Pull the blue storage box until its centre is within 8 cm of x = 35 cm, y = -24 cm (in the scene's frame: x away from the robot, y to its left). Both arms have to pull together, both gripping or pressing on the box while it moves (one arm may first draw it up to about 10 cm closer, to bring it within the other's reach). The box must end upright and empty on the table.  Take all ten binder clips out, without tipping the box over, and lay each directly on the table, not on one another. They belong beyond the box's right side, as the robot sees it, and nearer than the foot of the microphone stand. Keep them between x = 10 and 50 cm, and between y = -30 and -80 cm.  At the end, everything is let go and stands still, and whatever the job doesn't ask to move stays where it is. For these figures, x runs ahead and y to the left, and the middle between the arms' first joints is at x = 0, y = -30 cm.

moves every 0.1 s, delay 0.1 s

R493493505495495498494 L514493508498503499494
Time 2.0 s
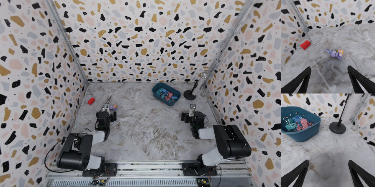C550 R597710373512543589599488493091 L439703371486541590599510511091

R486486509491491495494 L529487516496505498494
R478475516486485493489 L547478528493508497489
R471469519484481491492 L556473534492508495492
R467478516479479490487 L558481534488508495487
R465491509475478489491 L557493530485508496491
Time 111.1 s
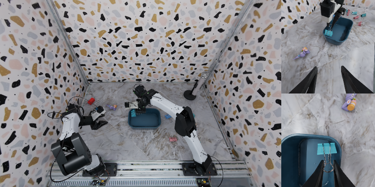C550 R494701370462592511494485599020 L444687345571559539549499413060

R544467478498503499490
R565472474498505500490
R581479471498506500490
R581482479501507502490
R576488481502505503490
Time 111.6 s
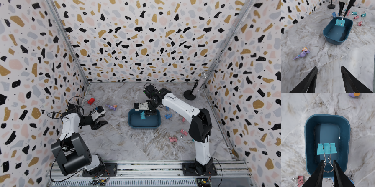C550 R515692359467594507500492600020 L444687345571559539549499413060

R573494478502504502490
R573496476501503502490
R574496475501503502490
R569504476501502501490
R564514474500501501490
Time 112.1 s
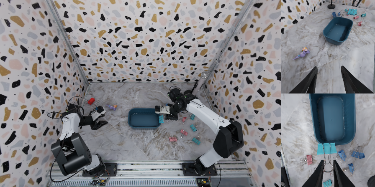C550 R544690350467594510510493599020 L444687345571559539549499413060

R541535480
R520550488499496500490
R503556497501495501490
R497556504503496502490
R497544508504497502490
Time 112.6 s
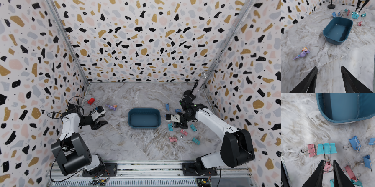C550 R562705341468595507514497599020 L444687345571559539549499413060

R497531509505498502490
R497515510505498502490
R498507506504499502490
R499505503502499501525
R500506499500499501525
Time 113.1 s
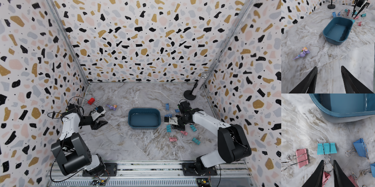C550 R561714344467594510513493599020 L444687345571559539549499413060

R501506496499499500521
R501506495
R502506495
R501504497
R501502499
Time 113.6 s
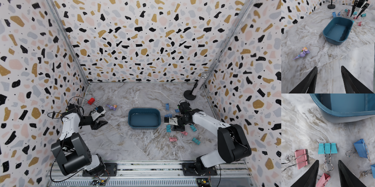C550 R561715343467594511512493599044 L444687345571559539549499413060

hold
hold
hold
R505485498
R510471496
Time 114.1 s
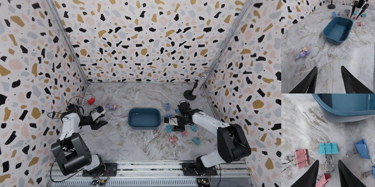C550 R561715343467594510511493599044 L444687345571559539549499413060

R515455497
R516443500501499500500
R519435506498498498500
R523433507493497495500
R524438506490497494500
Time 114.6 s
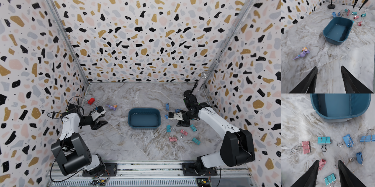C550 R566698347467593512512491599044 L444687345571559539549499413060

R524448501487496492500
R518472489487497493500
R513488483489497494500
R509498480491498495500
R507499486494499496500
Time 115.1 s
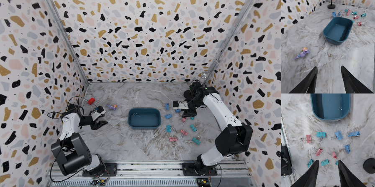C550 R571682352470595506509496600044 L444687345571559539549499413060

R506498493497500496500
R506498496498500497500
R505497498
R503497500
R502498500
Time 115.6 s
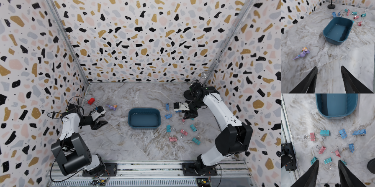C550 R573682349472596501508502600044 L444687345571559539549499413060

hold
hold
hold
hold
hold
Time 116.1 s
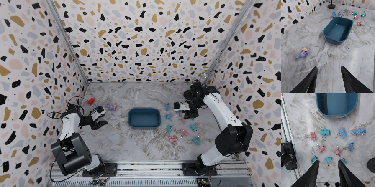C550 R573681349473596500508502600044 L444687345571559539549499413060

hold
hold
hold
hold
hold
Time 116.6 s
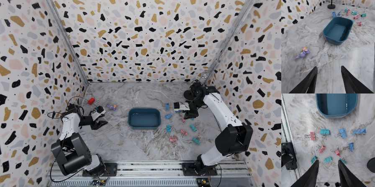C550 R573681349473596500508502600044 L444687345571559539549499413060

hold
hold
hold
hold
hold
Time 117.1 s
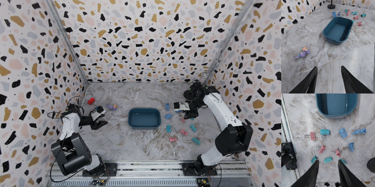C550 R573681349473596501508502600044 L444687345571559539549499413060

done
